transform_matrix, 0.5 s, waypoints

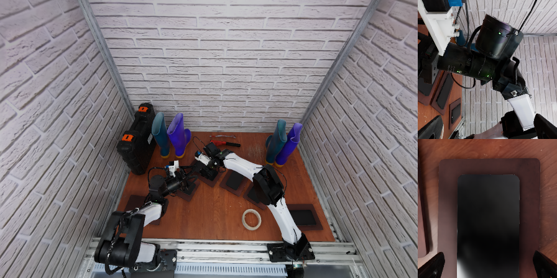R 435 50 43, 26 34 -90, 81 -59 1, 93. L 320 114 211, 49 -87 1, 0 1 100, 93. Camera -78 74 936, 64 -4 -77, -6 -100 1
right matrix: 0.533 0.805 0.260 0.435 0.730 -0.593 0.339 0.050 0.427 0.009 -0.904 0.043; gripper: 0.093
left matrix: 0.871 -0.001 0.491 0.320 0.491 0.006 -0.871 0.114 -0.002 1.000 0.006 0.211; gripper: 0.093

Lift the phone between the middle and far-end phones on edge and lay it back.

right matrix: 0.544 0.800 0.253 0.442 0.728 -0.600 0.332 0.061 0.417 0.004 -0.909 0.034; gripper: 0.094
left matrix: 0.871 -0.002 0.491 0.320 0.491 0.006 -0.871 0.114 -0.001 1.000 0.007 0.211; gripper: 0.094
